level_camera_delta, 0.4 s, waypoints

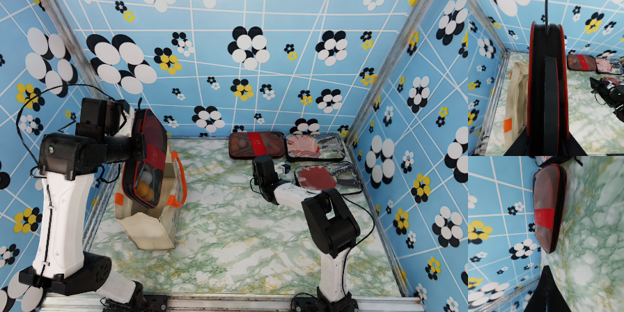R 97 805 609, -11 48 87, 6 87 -48, 0. L -261 493 433, 8 73 68, 99 -12 1, 24. Camera 914, 0 78 63, 100 1 0

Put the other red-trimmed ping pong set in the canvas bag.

R505550540494513500501 L486510500498497513476
